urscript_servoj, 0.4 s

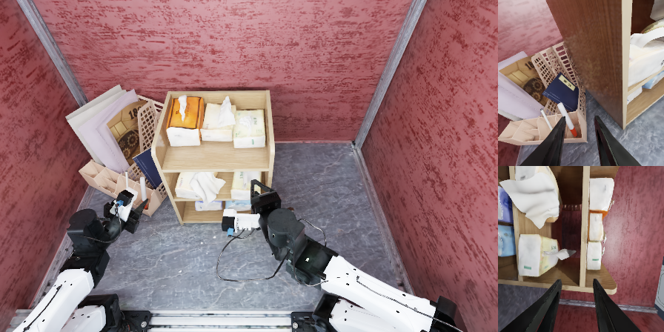R joints 53 51 37 8 32 -87, 268 -100 315, 93 35 -9, 8 4 100, 48. L joints 4 47 16 19 23 25, 309 258 202, 92 -34 -20, -39 -86 -34, 41. Camera -139 -87 905, 64 1 -77, 1 -100 0
servoj([0.9301, 0.8920, 0.6496, 0.1331, 0.5557, -1.5140]) # right
rq_move(122) # right
servoj([0.0672, 0.8136, 0.2801, 0.3253, 0.4070, 0.4377]) # left
rq_move(144) # left

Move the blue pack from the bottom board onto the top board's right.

rq_move(119) # right
servoj([-0.1656, 0.7124, 0.1999, 0.3014, 0.2116, 0.6786]) # left
rq_move(184) # left
